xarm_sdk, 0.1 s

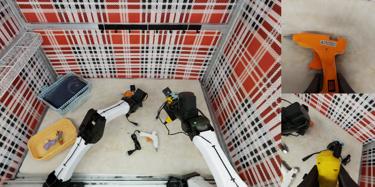R 338 -228 266, 81 16 -57, 43 -82 37, 31. L 533 -33 22, 70 4 -71, 10 -99 4, 26. Camera -116 -71 894, 64 -1 -77, 0 -100 1
right.set_servo_cartesian([337.5, -228.3, 266.1, 146.5, -47.3, 53.5])
right.set_gripper_position(303)
left.set_servo_cartesian([532.9, -32.6, 21.7, 176.5, -44.5, 8.4])
left.set_gripper_position(256)

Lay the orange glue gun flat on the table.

right.set_servo_cartesian([337.6, -228.3, 266.1, 146.5, -47.3, 53.5])
right.set_gripper_position(0)
left.set_servo_cartesian([532.6, -27.2, 20.9, 179.1, -45.3, 7.6])
left.set_gripper_position(0)
